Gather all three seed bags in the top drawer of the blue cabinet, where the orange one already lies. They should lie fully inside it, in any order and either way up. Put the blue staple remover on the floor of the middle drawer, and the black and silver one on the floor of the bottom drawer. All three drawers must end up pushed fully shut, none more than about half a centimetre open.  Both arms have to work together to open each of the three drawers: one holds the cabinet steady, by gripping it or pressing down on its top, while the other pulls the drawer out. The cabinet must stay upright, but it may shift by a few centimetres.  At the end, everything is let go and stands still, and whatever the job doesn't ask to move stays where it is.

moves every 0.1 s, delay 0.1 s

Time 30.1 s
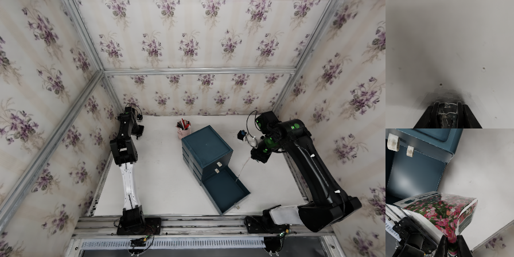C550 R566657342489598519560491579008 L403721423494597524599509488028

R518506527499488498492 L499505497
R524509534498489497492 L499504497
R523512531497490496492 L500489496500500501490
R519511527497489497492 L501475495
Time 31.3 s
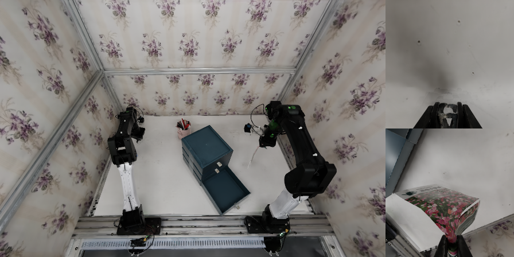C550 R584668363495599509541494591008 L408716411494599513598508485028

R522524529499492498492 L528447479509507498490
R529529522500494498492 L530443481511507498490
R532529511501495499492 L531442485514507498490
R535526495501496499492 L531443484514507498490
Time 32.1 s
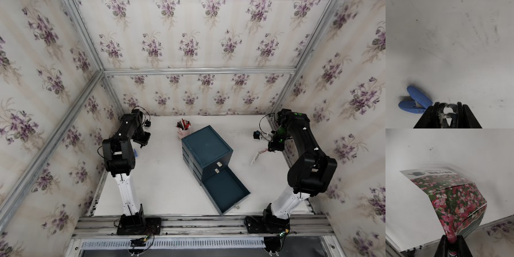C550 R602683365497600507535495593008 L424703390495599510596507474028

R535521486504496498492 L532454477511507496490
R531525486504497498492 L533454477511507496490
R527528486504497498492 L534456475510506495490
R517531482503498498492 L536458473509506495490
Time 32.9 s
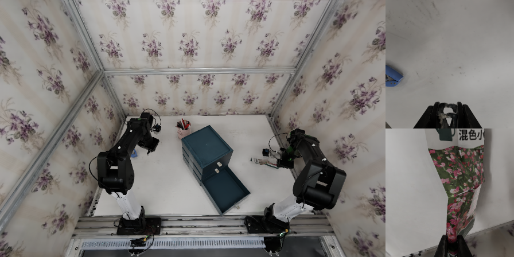C550 R615701351499600508534493594008 L441691372497599512591508460028

R499531475 L536465468507504493490
R497530474501498500492 L536467467507504493490
R497529473 L536469467506504493490
R498519482 L527473477506502493490
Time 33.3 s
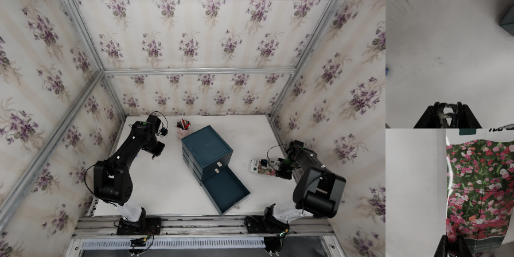C550 R613711341499600508533493594008 L451686363498599513589507455028

R496513481498500502492 L525475478506501493490
R495509482496500503492 L523477479505501493490
R492510477493501504492 L524476478506502493490
R492509479494501504492 L520476484506501493490
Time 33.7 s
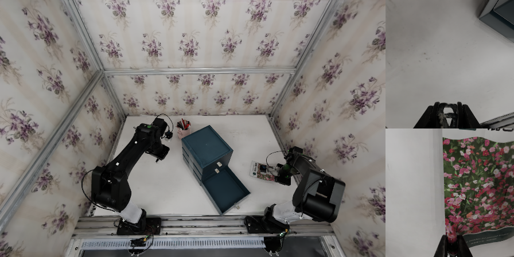C550 R612716336499600507533494594008 L458684356499599512587507452028

R494505485495500503492 L516477486506501493490
R496503488496501503492 L514479487506500493490
R497502490497500503492 L515479487506501493490
R497502489497500503492 L515478487506501493490
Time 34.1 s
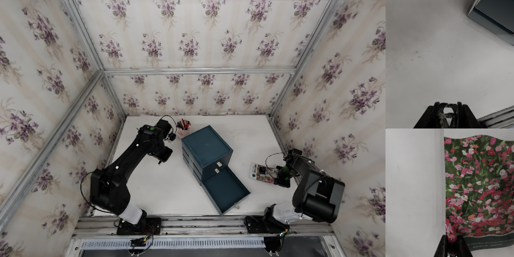C550 R611717334498600505533496594008 L462683353500599512586506450028

R497502490497500503492 L513479488506501493490
R496501491497500503492 L513479489506500493490
R496501494497500502492 L513479489506500493490
R496501496 L513480489506501493490
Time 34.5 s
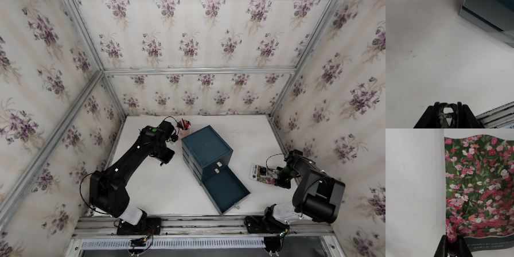C550 R611717332497600503534498594008 L464682350500599512586506449028

R497500498 L510480491506500493490
R498501499 L507481493506500493490
L506481495506500493490
L506482495506500493490
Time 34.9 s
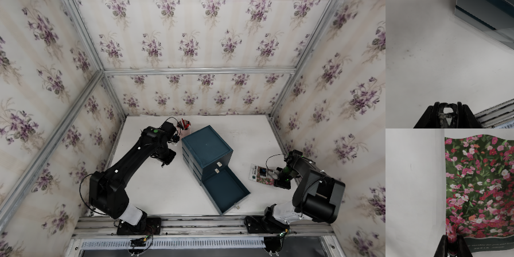C550 R611717331496600501534500594008 L466682349501599512586505448028

L506482496506500493490
L506482496507500493490
L505483496506500494490
L504488497504501495490
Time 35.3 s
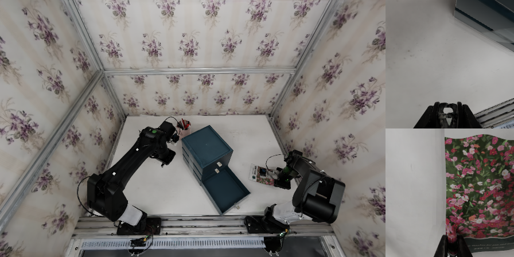C550 R611717331496600501534500594008 L466679348503599515586505449028

L504495499502500497490
L502500500
L501501501
hold
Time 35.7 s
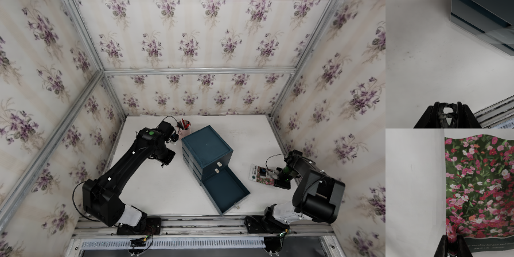C550 R611717331496600501534500594008 L467677347506598517586504449028

L501500502
hold
hold
hold
hold
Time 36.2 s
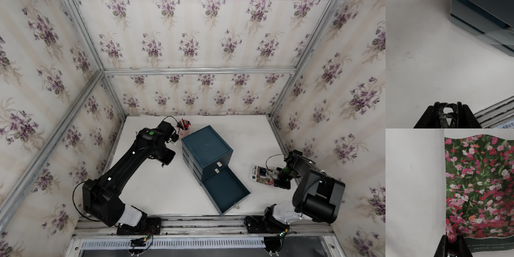C550 R611717331496600501534500594008 L467677348506598517586503449028

hold
R501500500501500500520 L510498491500502500490
R501500500501500500520 L521496481499503500490
R501485501505500497516 L526494476499503499490
R501469502510500494500 L522492476500501499490
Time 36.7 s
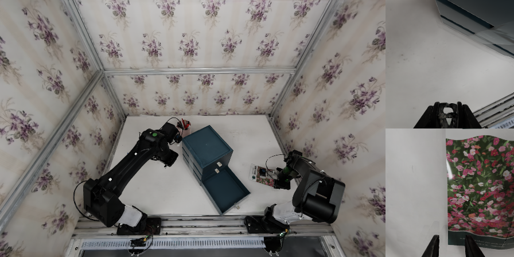C550 R610718331495600501534500594027 L472677345508598517584503446028

R501455503515500491500 L517491478500499499490
R501465500511500494500 L520490476500499500490
R499481498504500497500 L524490473500500500490
R499494498 L526488472500500500490
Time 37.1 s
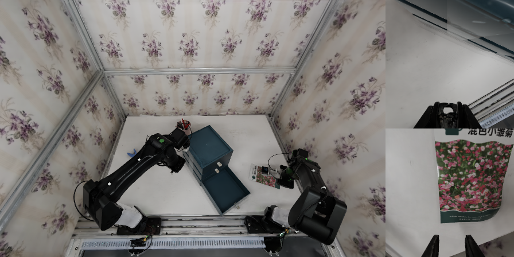C550 R611707332503599515534485593027 L481676336510598515581501442028

R500496500 L527486474501499499490
R501496501 L527485475502499499490
R501495502 L527487476
R502495503 L529491478501499501490
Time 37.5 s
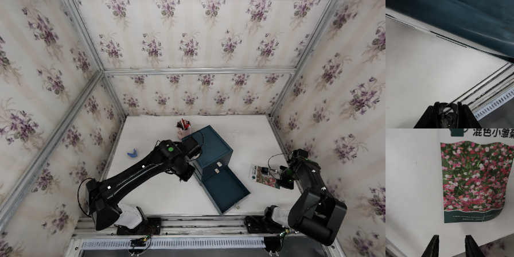C550 R611707331502599514534486593027 L492673326513598514578499438028

R502496503 L531495480501499501490
R502498502 L531498483500499502490
L532503486501499501490
L534506491501499500490
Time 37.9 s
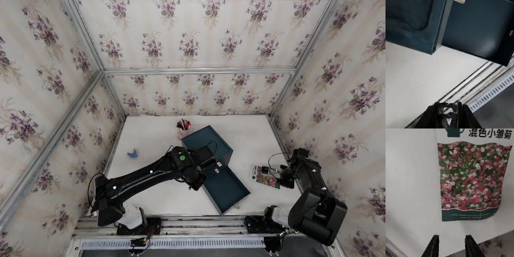C550 R611706332503599515534485593027 L503672317514598513576498435028

L536513498502500500490
L539518505502500499490
L540520509503501499490
L540522511503501498490
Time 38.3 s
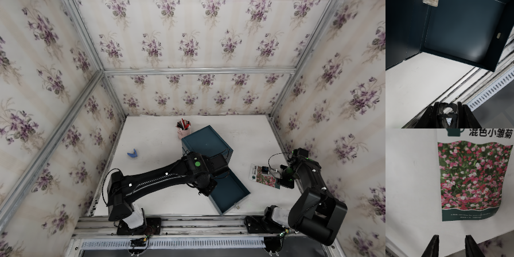C550 R611706332503599514534486593027 L514677314513599511574497433028

L541522513504502497490
L541522514504503497490
L540524514504503496490
L540526514503504496490
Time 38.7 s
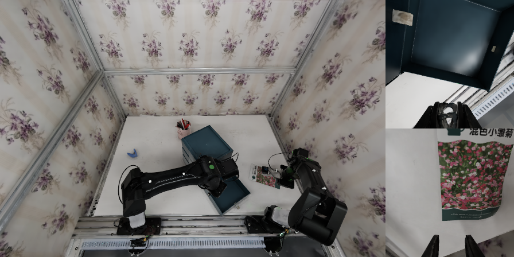C550 R611706332503599514534486593027 L525686315514598511573497432028

L538528514503504497490
L532533513502504499490
L525537511502503500490
L519539510501503502490
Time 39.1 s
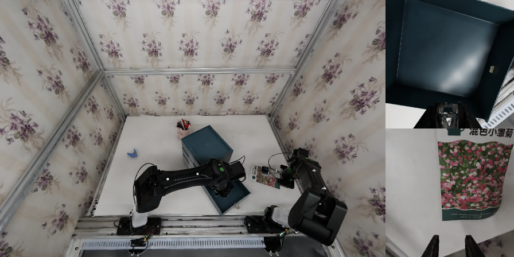C550 R611706332503599514534486593027 L534696318515598511572497430028

L513543508501502504490
L507549507500502506490
L503544505500502506490
R495499496499506502500 L500538504499502507490
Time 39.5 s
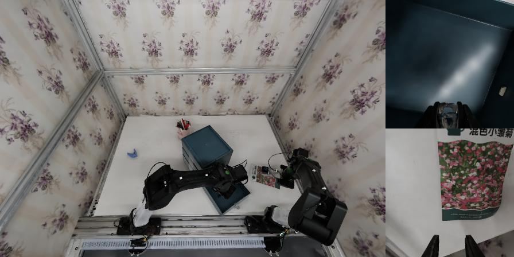C550 R611706332503599514534486593027 L538708320512599510571498430028

R490499492497512504500 L500532504499502507490
R481497488496519505500 L500523504500502505490
R474494485496524506500 L500514504500501503490
R468491484497527505500 L502505504501501501540
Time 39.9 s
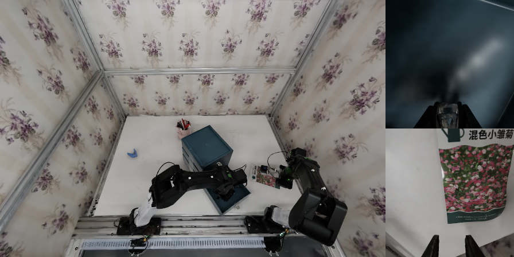C550 R608706331502599512543489590027 L537717320507599508571501429028

R467491482497529505500 L501503504501501501540
R466493482497530505506 L500503504501501502528
R467495481496531506506 L500503503
R471497482496529505505 L500488503502501499500
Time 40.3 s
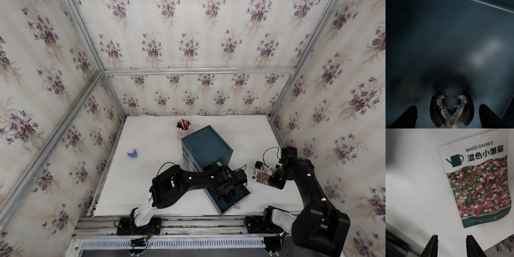C550 R598702330501599513562490578031 L538717320508599508571500429067

R475498484496527504500 L499473503503501497500
R479498486497525503500 L499459503503501494500
R486500488498520503500 L499457503504500494500
R486498490499520502500 L500446503504501491500
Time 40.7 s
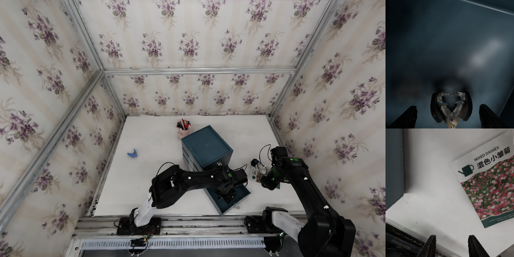C550 R589700328499599511577493564033 L538715320508599509570500429067

R484498491499519502500 L499443503505501491500
R480497492499519503500 L495442503504501491500
R486497494500517502500 L495452502504501493500
R486495495501517502500 L492452504504502493492
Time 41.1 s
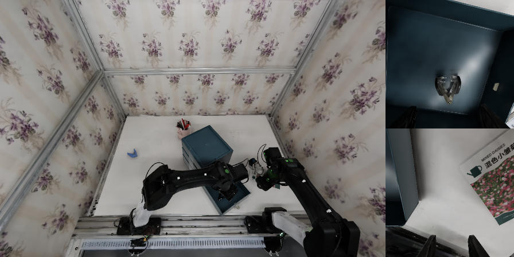C550 R583699326499599510585496553033 L538701320516598511569497428067

R484493497502517502500 L488452505504503494492
R481492498502517503500 L484447507504504494495
R486492500502515502500 L486452507504503494500
R487492501503513502505 L486451507504503493492
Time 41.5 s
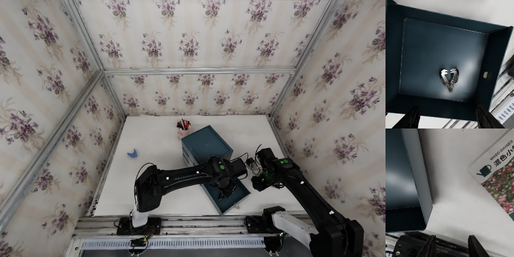C550 R578698325498599510591498542033 L536690321521597514566496425060

R485492500503511502505 L484451505504504494492
R482492500503510502500 L482448505504505494495
R487493501503508502500 L485455504503504494500
R491494503503505502500 L483454505503504493491
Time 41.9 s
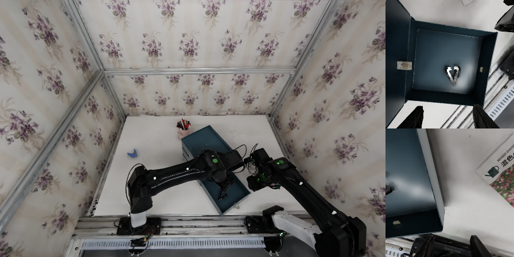C550 R572696324497599511593499536038 L533678323526595516563496423052

R494495503503501501500 L481454505503505493492
R492495504503497501500 L479449507503505493495
R494496504503496500500 L483455505503504493500
R497497504503498500500 L480461510504506492489
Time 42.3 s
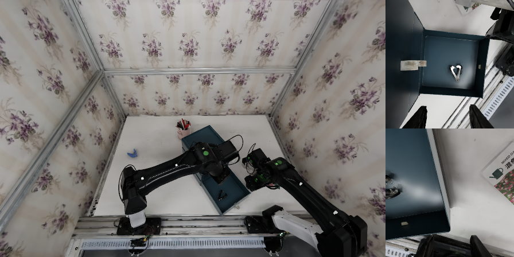C550 R570695324496599512593500536038 L529666325532593518561495421045

R499497504 L474468516505507491490
R500498503 L474473519505507492494
R500498503 L473479524507508491488
R500497503 L477486526508510489488
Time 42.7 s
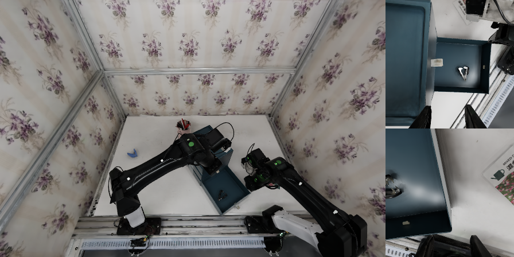C550 R569695324496599512593499537038 L522658332538590521558495418032

R500498503 L477492529508511489493
R500498503 L479491533509511487488
R500498502 L482489534511513486488
R499498502 L485488532512513486493
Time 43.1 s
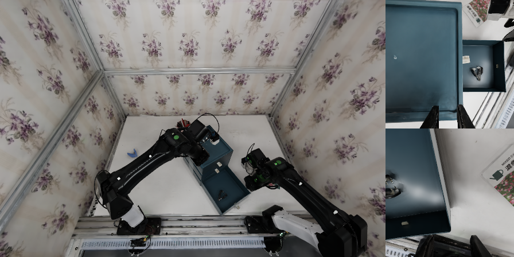C550 R569695324496599512593499537038 L512659342544587523553495415015

R499498502 L493487520510511488500
L496486516510510488488
L496487513509510489488
L493488514508508490500
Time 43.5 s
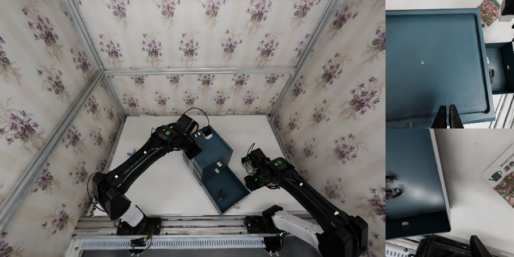C550 R569694324496599513593498537038 L508660351551582524547497412001

L493488515508506491500
L496489510507506491500
L498490507506506492500
L498489506505505493500
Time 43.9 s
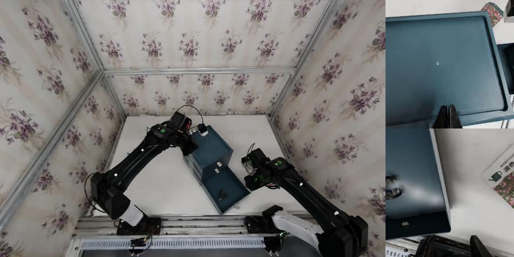C550 R569694324496599514593498537038 L505660356556579526544498410000

L498488506505505493500
L498490506505504493500
L497491507505504493500
L499492504504503494500
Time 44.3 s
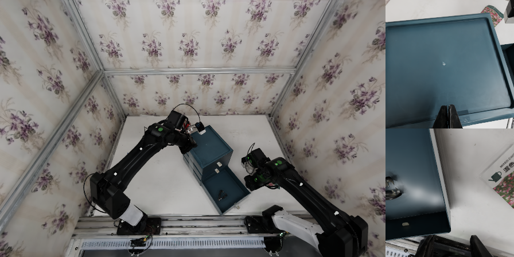C550 R569694324496599514593498537038 L503659358559577526542499409000

L500492502503503495500
L502492500503503495500
L502493499503502496500
L501493500502502496500
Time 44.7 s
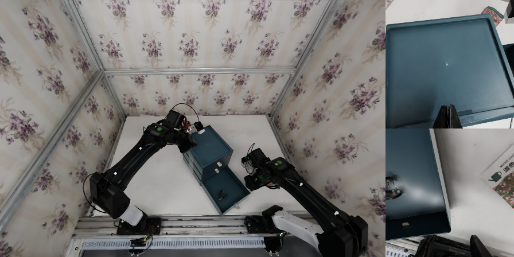C550 R569694324496599514593498537038 L503659359560576526540500409000

L501493500502501496500
L501493499502501496500
L501494499502501497500
L500494498
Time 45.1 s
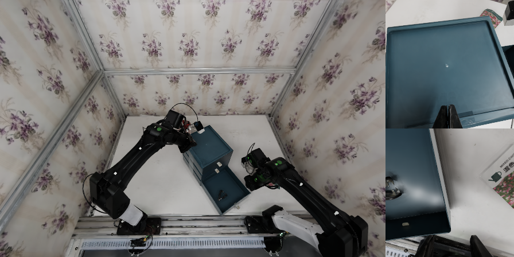C550 R569694324496599514593498537038 L503659359562574526540500408000

L500495499
L499497500
hold
hold
